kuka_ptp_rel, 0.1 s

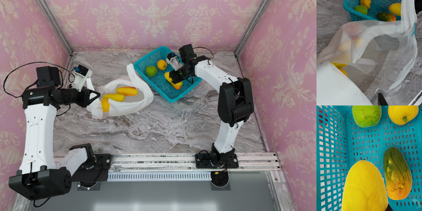R joints 21 106 83 -38 -15 -10, 410 -103 130, 33 40 -85, 58 -80 -15, 34. L joints 11 56 64 -67 39 28, 228 239 260, 51 -54 -67, -53 -81 25, 20. Camera -164 -15 872, 48 -1 -88, -1 -100 1

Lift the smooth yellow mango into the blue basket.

R: PTP_REL {A1 0.28, A2 1.63, A3 -2.25, A4 3.55, A5 -0.38, A6 0.16}
R: GRIP(29.2)
L: GRIP(10.7)
